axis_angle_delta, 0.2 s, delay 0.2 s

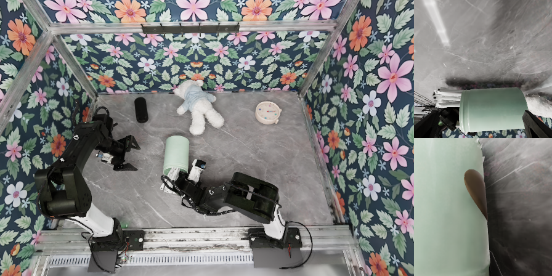R 263 65 27, 76 39 -52, -10 -72 -69, 11. L 302 251 114, 0 -49 -87, 100 0 -1, 96. Camera -82 -48 941, 50 0 -87, -2 -100 -1

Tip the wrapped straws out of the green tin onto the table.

right position: 1.5 0.1 2.1; rotation: -0.91 -0.41 -0.03 20.8; gripper: 0.0
